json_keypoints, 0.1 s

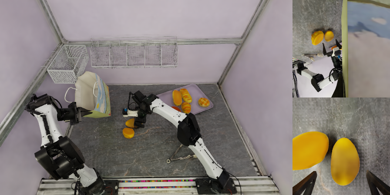R 363 118 61, 0 40 -92, 100 -1 -1, 95. L 304 352 254, 46 -66 -60, 88 23 42, 2. Camera -121 57 881, 64 -1 -77, -2 -100 0
{"right": {"points": [363.3, 69.5, 171.2, 305.5, 118.4, 61.6, 420.8, 116.8, 60.8]}, "left": {"points": [249.1, 430.2, 325.7, 313.9, 354.1, 258.4, 294.9, 349.1, 249.3]}}

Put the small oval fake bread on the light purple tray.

{"right": {"points": [365.9, 70.8, 143.3, 309.5, 119.8, 32.8, 426.0, 115.2, 32.8]}, "left": {"points": [249.0, 430.2, 325.9, 313.2, 354.0, 258.2, 295.6, 349.4, 249.8]}}
